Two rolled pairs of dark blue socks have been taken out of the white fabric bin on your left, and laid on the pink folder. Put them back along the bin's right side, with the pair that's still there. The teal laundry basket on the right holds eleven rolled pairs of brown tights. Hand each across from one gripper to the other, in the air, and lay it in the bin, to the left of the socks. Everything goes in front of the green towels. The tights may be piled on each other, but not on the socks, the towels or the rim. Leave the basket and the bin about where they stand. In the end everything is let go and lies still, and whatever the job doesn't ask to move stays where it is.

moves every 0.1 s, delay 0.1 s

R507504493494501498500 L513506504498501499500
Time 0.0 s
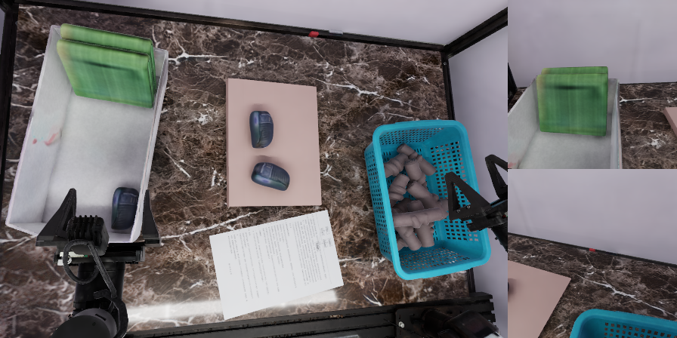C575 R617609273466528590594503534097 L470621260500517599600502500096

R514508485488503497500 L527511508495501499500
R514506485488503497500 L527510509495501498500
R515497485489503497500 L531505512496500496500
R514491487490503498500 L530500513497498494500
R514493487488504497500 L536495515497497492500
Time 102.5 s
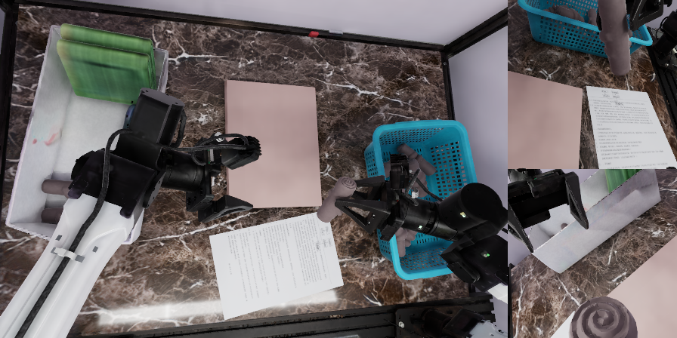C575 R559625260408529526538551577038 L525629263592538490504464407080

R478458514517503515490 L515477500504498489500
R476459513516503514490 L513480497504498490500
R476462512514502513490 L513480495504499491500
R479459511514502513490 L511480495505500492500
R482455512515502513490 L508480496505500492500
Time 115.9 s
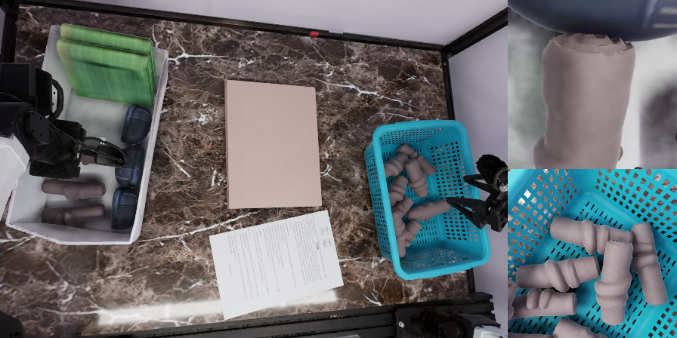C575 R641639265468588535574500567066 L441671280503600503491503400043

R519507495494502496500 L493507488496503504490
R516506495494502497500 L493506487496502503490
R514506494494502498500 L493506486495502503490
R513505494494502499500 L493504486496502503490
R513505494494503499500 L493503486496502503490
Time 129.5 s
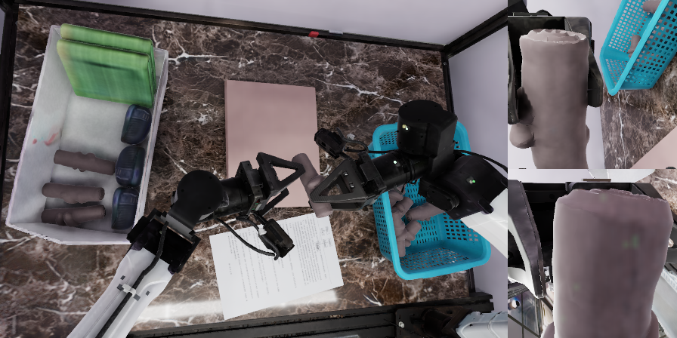C575 R545616256410524463534591477037 L544625266596512524498593463080

L513488509504499498500
L512489508503499498500
L511489508503499498500
L511488508503499498500
L511487507503499498500
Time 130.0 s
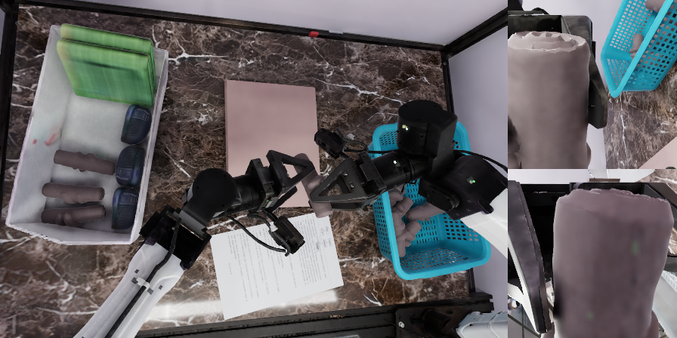C575 R545616256410524463534591477037 L548626267596512525498593464080

L508487507503499498500
L505488506503499498500
L503489505502499498500
L502489505502500498500
L502489505502500498500
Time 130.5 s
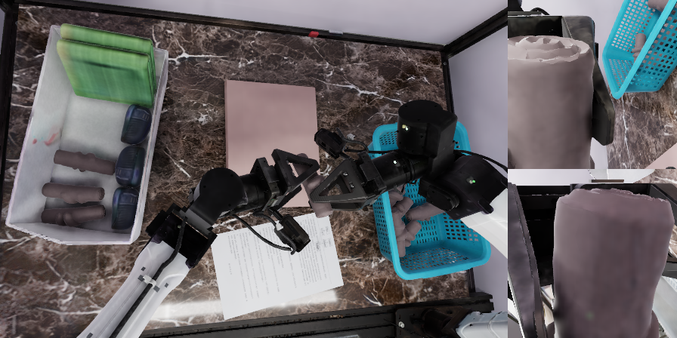C575 R545616256410524463534591477036 L549626268596512526498593464080

L502488504503500498500
L502489504503500498500
L501493502
L500496501
hold
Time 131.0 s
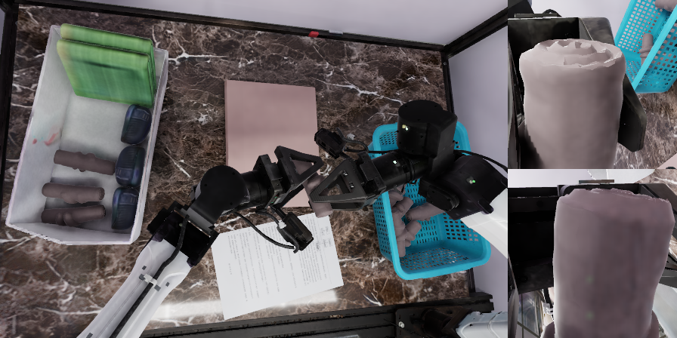C575 R545616257410524464534591477036 L550623269596510526500594466080

hold
hold
L500500500500500500460
L500500500500500500460
L500500500500500500460
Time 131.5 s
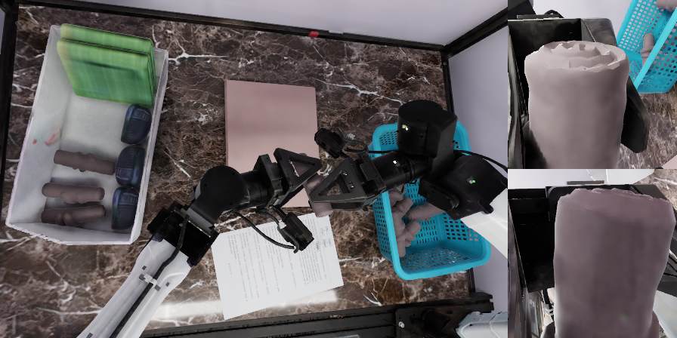C575 R545616257410524464533592478036 L550623269596509526501594465045

L500501499501501500460
L501501499501501501460
R501502499 L501501498501501501460
R501502499 L501501498501501501460
R501502499 L501501498
R501502499 L501501498
R501502499 L501501499
R501502499
R501501499
hold
R501502499
R501502499
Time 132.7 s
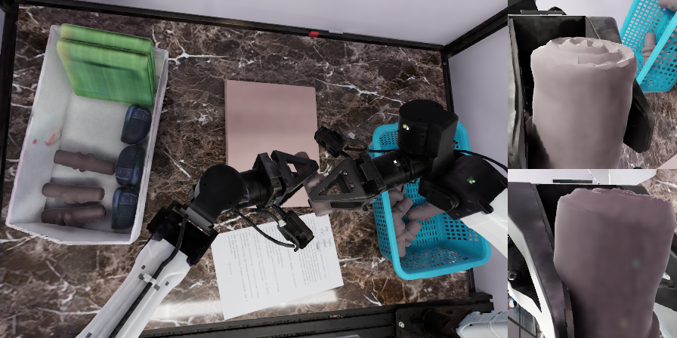C575 R545616257410524464533592478036 L549622269596509527501594465043

R501502499 L501501498
R501502499 L500501498
R500502499 L500501498
R500502499 L500501498
R501502499 L500501498
R500502499498500499531 L500501498
R500502499498500499531 L500501498
R500501499498500499529 L500501498
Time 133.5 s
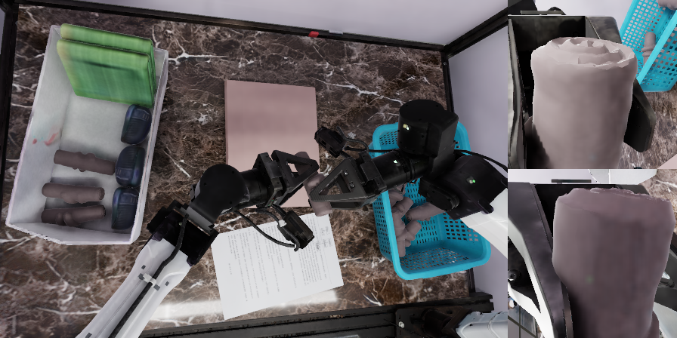C575 R546617256410525463536589473064 L550623269596510525498595469042

R499498502504500502500 L499500502497499499490
R498495503507499504500 L497499504495497498490
R498495503508499504500 L497499505495497498490
R498494503508499504500 L497499505495497498490
R498495503507499504500 L497499505496497498490
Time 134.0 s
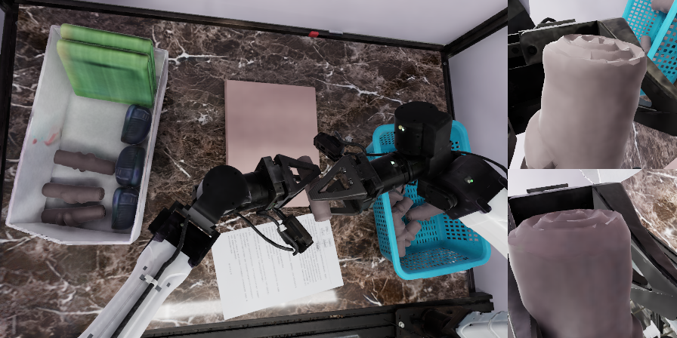C575 R546618256411525463536589472066 L550623268597510524498595468042

R498495502505500503500 L498499504497497498490
R512496505505499501500 L483501504498497500490
R525498507505499500500 L469502504498497502490
R525499506503499499500 L470502503499497503490
R531499508505498497500 L463496503498497505490
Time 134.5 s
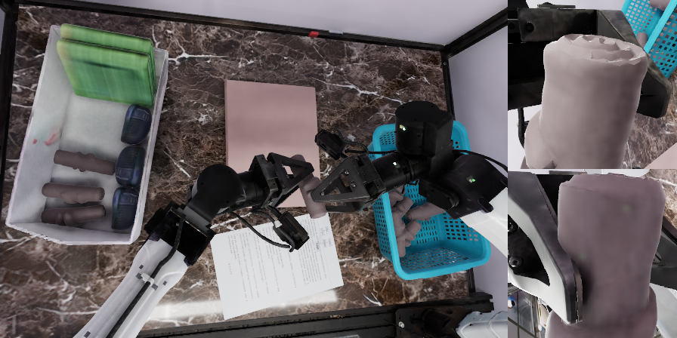C575 R549618257411526464535592480066 L544627270595513528498592462042

R535501507507497496500 L463492500498498507490
R539503505509495494500 L457497498495498510490
R543507503510495492500 L452504499493497513490
R544510502511495490500 L450510501490496515490
R541511499510495489500 L456514498489497515490
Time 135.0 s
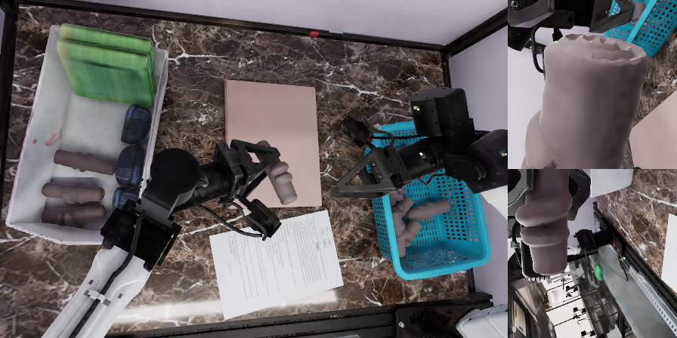C575 R560618262413534465538592495066 L529624275591523536495590457041

R541511498511495488500 L458514498488497516490
R541510499512495488500 L458508499489497516490
R536508499511496489500 L464501499492498514490
R537508501512495488500 L461499499492498514490
R538508501513495487500 L459502499490497516490
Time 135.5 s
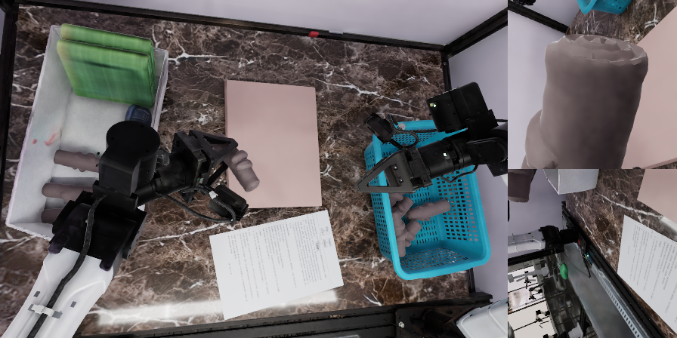C575 R572622263419548467547587512066 L513629278582543538485580442041

R533505501511496489500 L464503498491497514490
R535506501512496488500 L461505499490496516490
R537505501513496487500 L460511498488495517490
R532502499511497488500 L467510497489496515490
R535500499513497487500 L463513500488495516490
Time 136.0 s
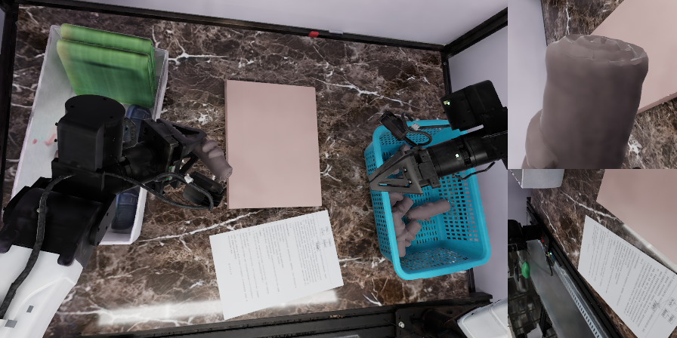C575 R582628267427562472555578529066 L499627282571558541479572433041

R538498498514497486500 L460520500485495517490
R534495496512498488500 L466519498486496515490
R537496496512498487500 L462519499486495516490
R539499497512497485500 L460520497485495517490
R533500496509498487500 L468515496487497514490
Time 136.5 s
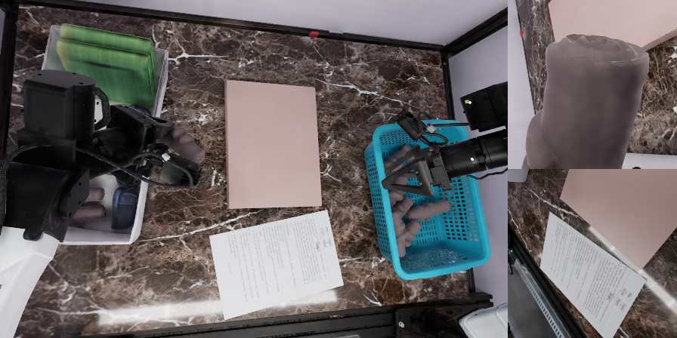C575 R591629268436574480562565544066 L487632285556574538476558422041

R536501497510497485500 L463517498486496515490
R538502497511497484500 L460520496485495516490
R534500497510498486500 L467517495487497514490
R537500498511498486500 L463519496486496515490
R539499500512497485500 L461521495484495516490
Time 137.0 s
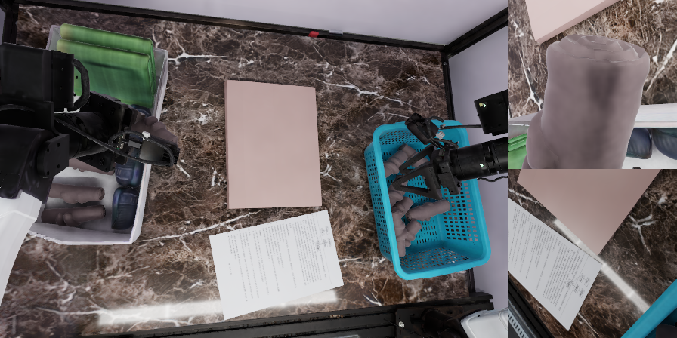C575 R600632269448585487568550554066 L474637288540586533477544413041

R535499500510498486500 L467517495486496514490
R537500501511497485500 L464521495485496514490
R538501501511497484500 L462525493484495515490
R536501500510498485500 L466521494486496513490
R539499501510498485500 L464525494486496514490
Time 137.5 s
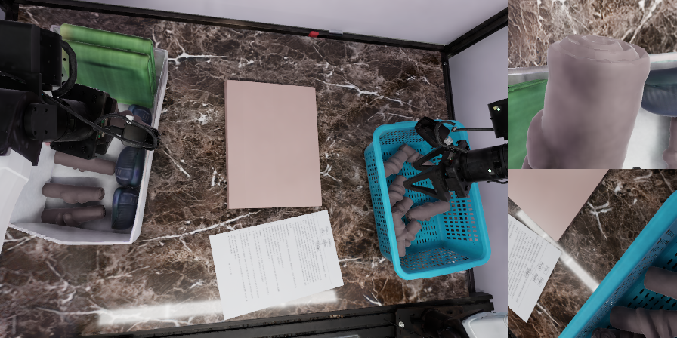C575 R610635271462592496570532563066 L461644292523594524480529406041

R540499502510497484500 L463528493485496514490
R539500502510497484500 L465526494485496513490
R541500502509497484500 L465531495485495513490
R542500502509497484500 L467535492485495513490
R544500503509496484500 L467537491485495513490
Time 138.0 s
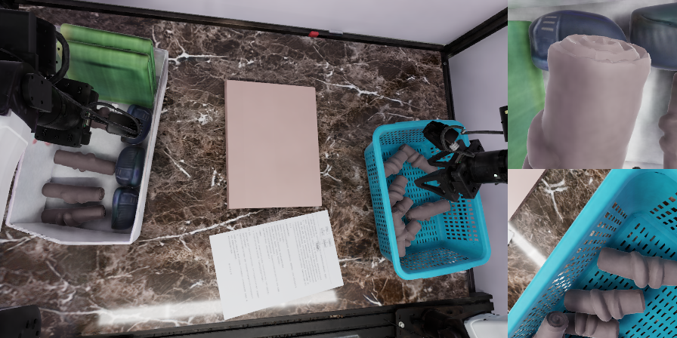C575 R620638273475597504570514570066 L449655295507599514484515402041

R535498500507498487500 L476526490488497510490
R536498501507497487500 L480528491490497508490
R538498502508497487500 L484530491492498506490
R542499502508497486500 L486535492492498505490
R538497501507498488500 L488535491492499504490
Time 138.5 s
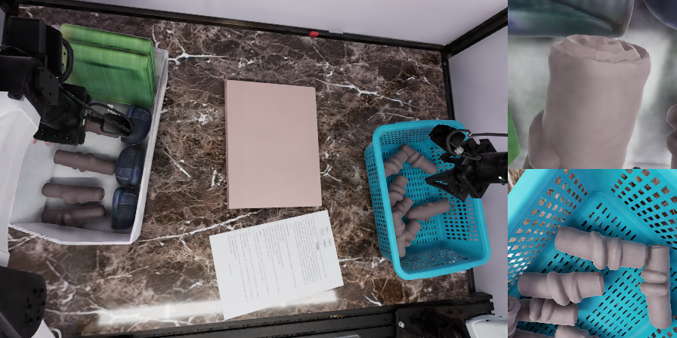C575 R631640275487599511566500575066 L443665295497600507488507401041

R535496502506498489500 L490528486492500503490
R531496501505498490500 L493516482494501502490
R531496500505498491500 L494506481495501501490
R529496498504499492500 L495501482496501500490
R525494498504500493500 L496495484
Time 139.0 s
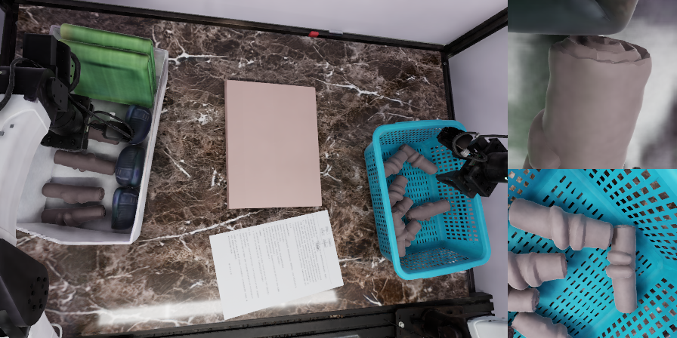C575 R640642278494599516562491578066 L441674293495600503490502401041

R522493498503500494500 L495494483497501500490
R520494497503501494500 L496494481496501500490
R520494496502501494500 L496495481496502500490
R520495495502501494500 L496495480495502500490
R518493495502502495500 L496495480495502500490
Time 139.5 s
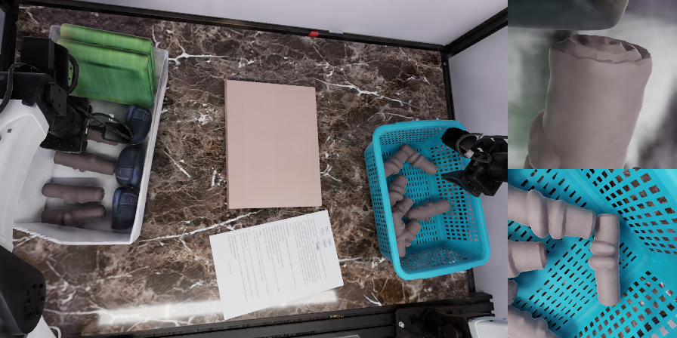C575 R644643279498598519559486579066 L441674293495600505490504401041

R516493495502502496500 L497494481495502500490
R513492494501503497500 L497495481495502500490
R511492494501503497500 L497494482495502500490
R510492493501503497500 L497495483495502500490
R510492493501503497500 L497495483494502500490
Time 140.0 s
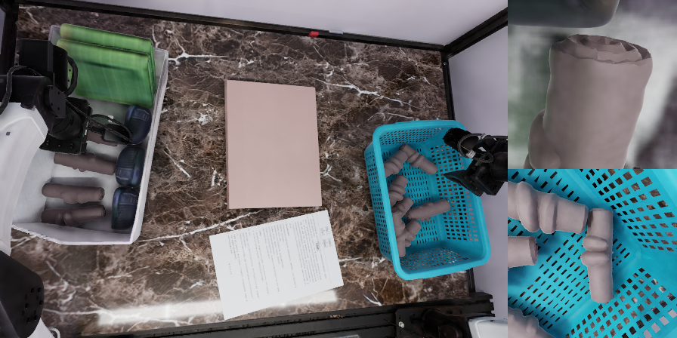C575 R645643279498598520558485580066 L441674292495600505490505401041

R510492493500503497500 L498495484495502500490
R509492494500503498500 L499495487496502500490
R506496495499503498500 L500495492497502500490
R503499496 L501495497
R500500497 L501496502
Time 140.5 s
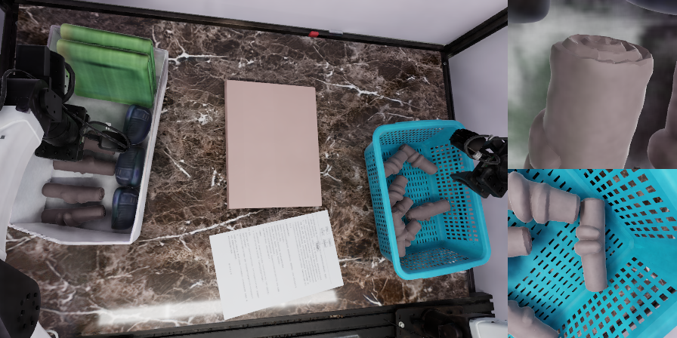C575 R648641278502598521559482578066 L440673287495600499489498401041

L500496505
L500496506
L500497506
R499499502 L500497506
R499499502 L500498505
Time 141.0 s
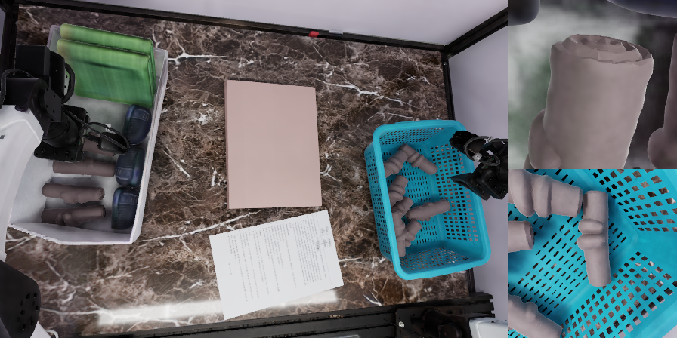C575 R648642277502598520560483578066 L440673287495600499489498401041

R499499502 L500499504
R499499502 L500500503
R500499502
R500499502
R500506503501499501493 L500501501501500500514
R499513505501498501492 L501501501501500500511
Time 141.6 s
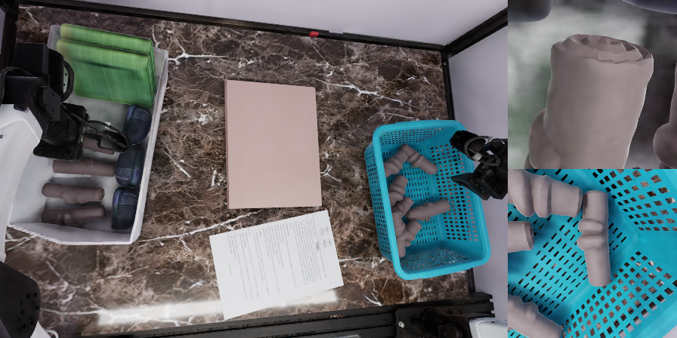C575 R648642277502598520561483578064 L440672288495600500489499401041

R500522507502498501494 L501501501501500500511
R500531507501497501500
R500540507500496501500 L502487498
R500543509501495502500 L504474496500500498500
R500545510501495502500 L507460494501500496500
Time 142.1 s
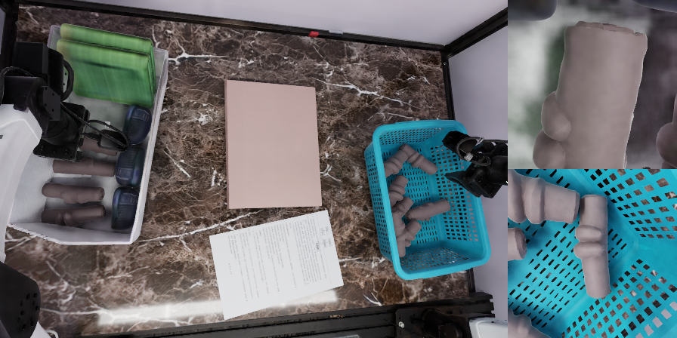C575 R648648279502597522560481578058 L440671288495600501489501401052

R500545510500495502500 L509451493502500493500
R499540510500495502500 L512452489501500491500
R499538510501495503500 L515455486499501488500
R499538507500496503500 L515459484498501487500
R499537505500496503500 L514463483497501487500
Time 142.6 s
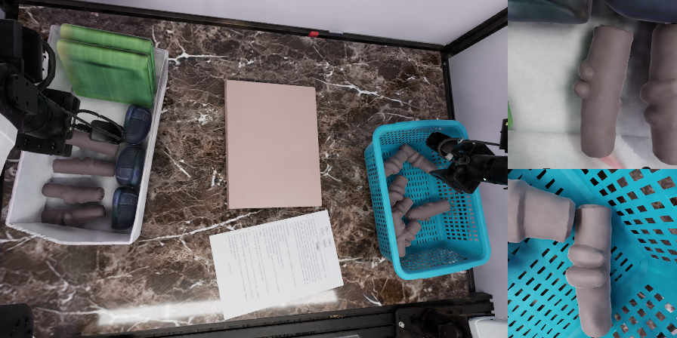C575 R649659282500597523557481580058 L442652289501600509488509401052

R499531503499497502500 L512474484497501489500
R498528503499497502500 L512477485497501490500
R499526502499497502500 L511480487497501491500
R499526500498497502500 L511481489497501492500
R499527498497498502500 L509482490498501492500
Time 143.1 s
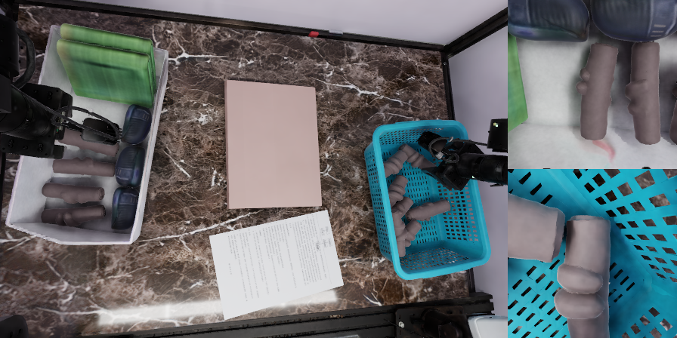C575 R649665285500597525557480580058 L445642286509599510489511401052

R499525497497498502500 L508485490498501493500
R498523497498498502500 L507488490498501493500
R498522495498498502500 L507488492498501494500
R498522495497498502500 L507488493498501494500
R499522496497498502500 L507488494498501494500
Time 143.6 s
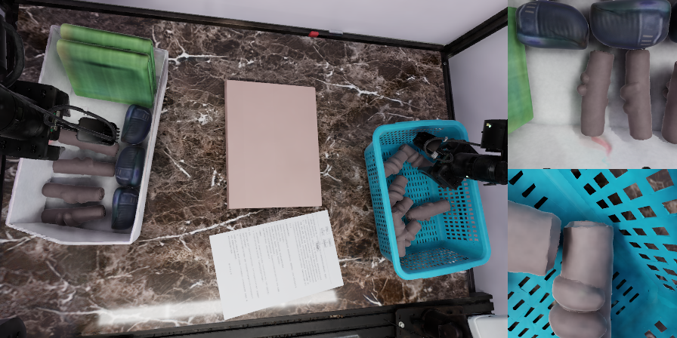C575 R649668285500597525556479580058 L446638285513599510489512401052

R498521496497498502500 L507491494498501495500
R498519495497498502500 L506496493497501495500
R499517494497498502500 L505500494497500496500
R498517494497498502500 L505501495497500496500
R498517493497498502500 L505501496498500496500
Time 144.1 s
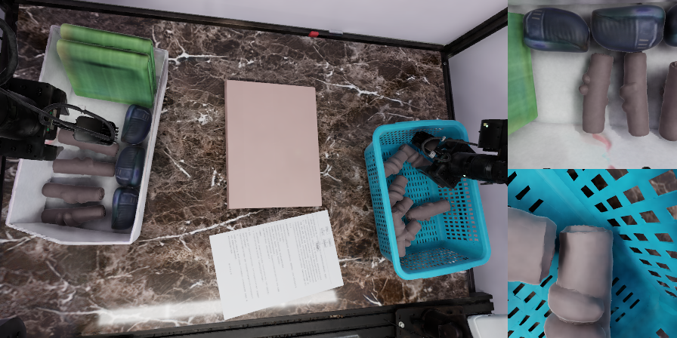C575 R649669286500597526556479580058 L447635285514599510488512401052

R498517493497498502500 L505501496498500496500
R499515493497498502500 L505500496498500496500
R500509497 L504501496498500496500
R500502500 L503501497498500497500
L501501498
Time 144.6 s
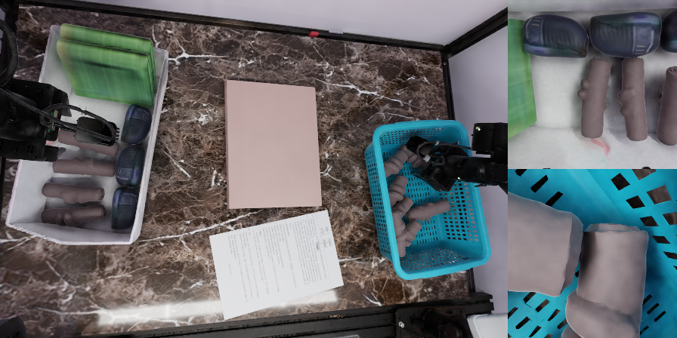C575 R648673284497597523555483582058 L448635284517598509489511401052

hold
hold
hold
hold
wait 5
R501499500500501499460 L509499499502502500528
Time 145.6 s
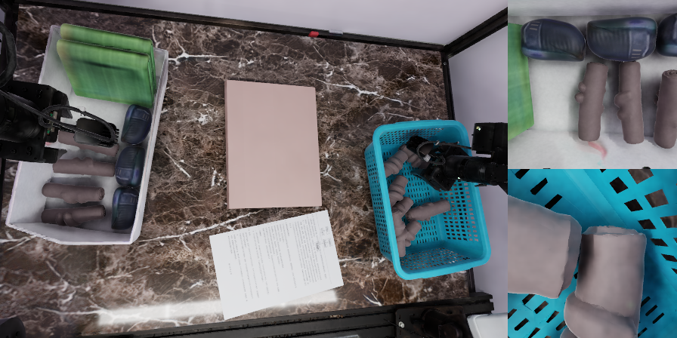C575 R648673284497597523555483582058 L448635283518598509489511401052

R501500499499501499460 L518497496504503499528
R500500499499501499460 L530494492508505497519
R499500499499500500460 L540490490511507495500
R499499499500500500460 L548485492515509494500
R499500499499500500461 L549484496518509493500
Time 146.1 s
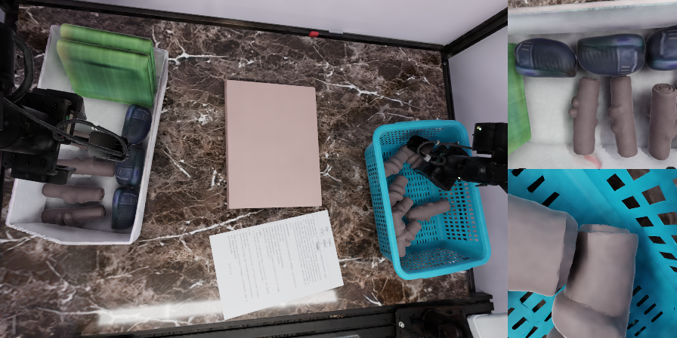C575 R648673284497597523555482581040 L456633279521597512482516403080

R495485498499501501490 L546488498518508492500
R491471496498501503490 L544491499517508491500
R491471496498501503490 L532494504514505493500
R485461497499502505490 L528494506512504493500
R476454497499503508490 L526495505511504494500
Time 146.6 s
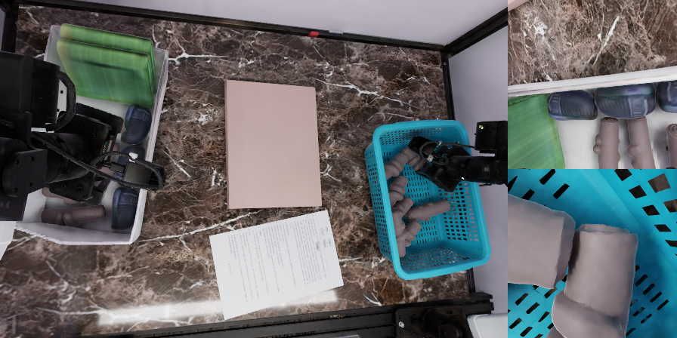C575 R648670282497598518557487581040 L469630276529593525473533409080

R467447497498503512490 L528496502511504493500
R470455498500502511490 L523496501509503494500
R465458494498502513490 L524493501510504494500
R463462490496503514490 L524492502511504494500
R456457491495504516490 L527495500511505493500
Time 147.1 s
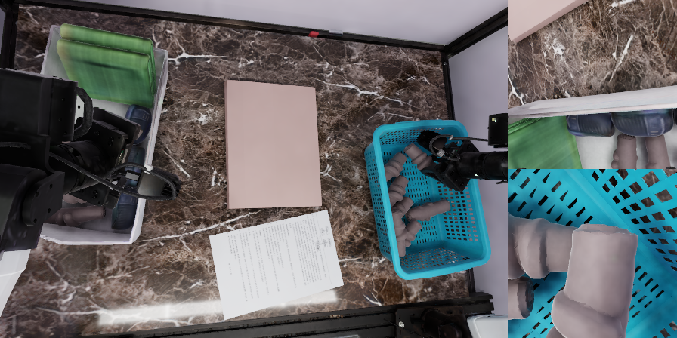C575 R641659280489599513562496579040 L476629275534589531470542414080

R463463495497503514490 L523496500509504494500
R461466492495504515490 L524493502510504493500
R459468489493505517490 L526493502511504493500
R455467490492505518490 L528494500511505493500
R449467489491504520490 L531492498512506492500
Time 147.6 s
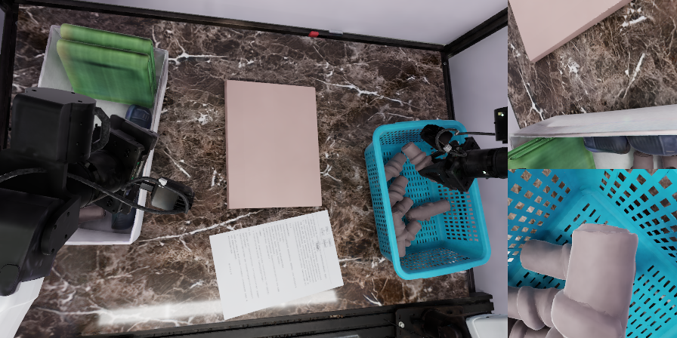C575 R629648279476597508565510575040 L483628273540584536466550421080

R447470488489505521490 L531490499514506491500
R452477488488504519490 L528491501513506492500
R451478487487505520490 L530491500513506491500
R449477487486505521490 L532489501514507491500
R454478489488504519490 L529491501512506491500
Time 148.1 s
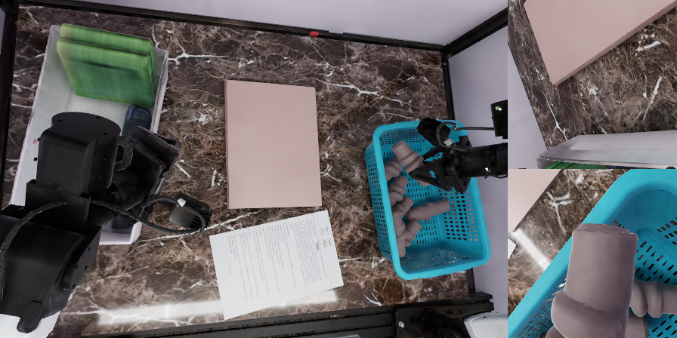C575 R614641275460591499566530569040 L491626271548577542463561430080

R450476489487504520490 L531489500513506491500
R448476488486504521490 L532488500514506490500
R453478489488504519490 L529490500512506491500
R451477489487504520490 L531489499513506491500
R449476489486504521490 L532486500514506490500
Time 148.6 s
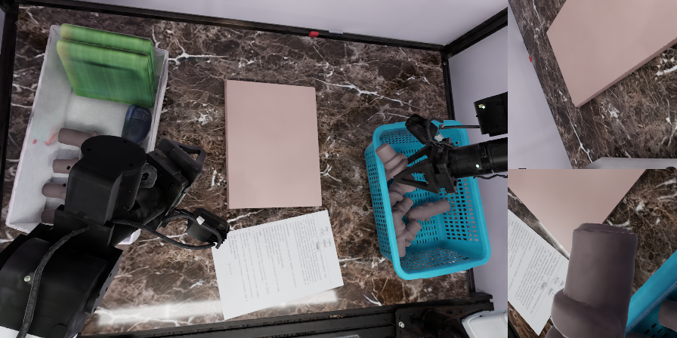C575 R600636271445583489563550559040 L500624269556569546461571441080

R453477491487503519490 L529489498513506491500
R450477490486503520490 L531487497513506490500
R448475490486503520490 L531485499513506490500
R451475491487503520490 L531486498513506490500
R447473492488502520490 L532486497513506490500
